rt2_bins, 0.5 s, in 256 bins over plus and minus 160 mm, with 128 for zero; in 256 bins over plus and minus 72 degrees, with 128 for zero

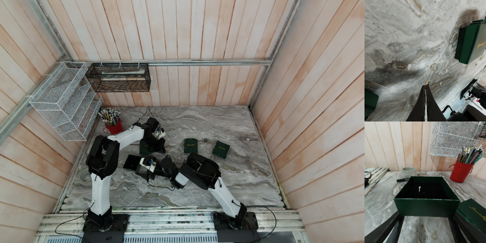R 255 169 69, 25 96 -11, 97 -24 9, 79. L 362 52 36, -7 -48 -88, -16 -86 48, 3. Camera -116 -65 913, 63 0 -78, -1 -100 -1

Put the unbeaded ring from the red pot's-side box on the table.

0 128 128 128 128 128 128 51 127 128 128 128 128 128 190
